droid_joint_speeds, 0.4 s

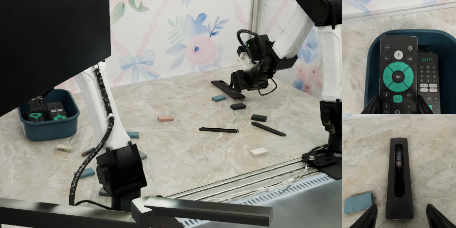R joints 1 105 46 21 5 4, 457 -316 44, 78 -9 -61, -11 -99 0, 64. L joints 7 125 105 -37 6 12, 553 346 102, 55 -5 -84, -14 -99 -3, 44. Camera -829 658 639, 80 -44 -40, -48 -88 1

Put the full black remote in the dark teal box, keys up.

[0.00, 0.00, 0.00, 0.00, 0.00, 0.00, 0.28, 0.00, -0.01, -0.01, 0.00, 0.00, 0.00, 0.68]
